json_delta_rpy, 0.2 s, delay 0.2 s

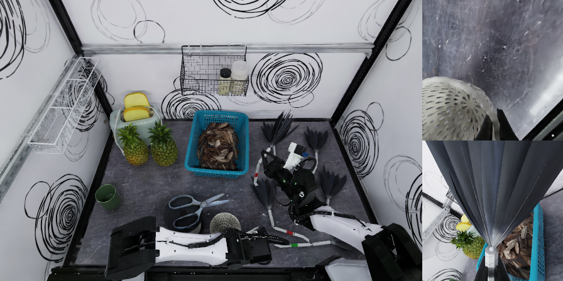R 369 -131 242, 90 44 -1, 28 -59 -76, 9. L 121 -10 79, 47 -6 -88, -82 -41 -41, 5. Camera -123 60 929, 63 0 -78, -1 -100 0

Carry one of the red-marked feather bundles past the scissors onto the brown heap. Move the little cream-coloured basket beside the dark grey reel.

{"right": {"grip": 0.00}, "left": {"position": {"x": 10.9, "y": 3.5, "z": -2.5}, "rotation": {"roll": 0.2, "pitch": -0.1, "yaw": 0.1}, "grip": 0.00}}
